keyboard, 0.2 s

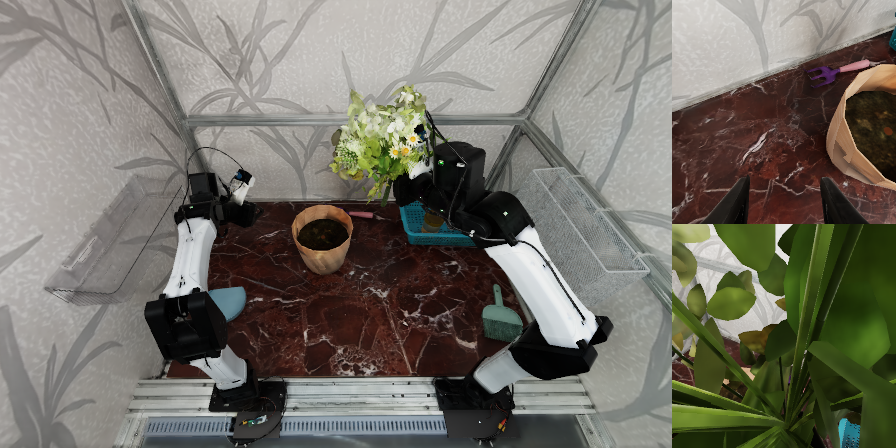R 129 394 486, -41 29 86, 89 -7 45, 16. L -255 607 573, 35 62 70, 90 -1 -44, 46. Camera 882, -1 76 64, 100 1 0

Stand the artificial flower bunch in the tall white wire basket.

R> d52 r21 s6 e8 l3 x16
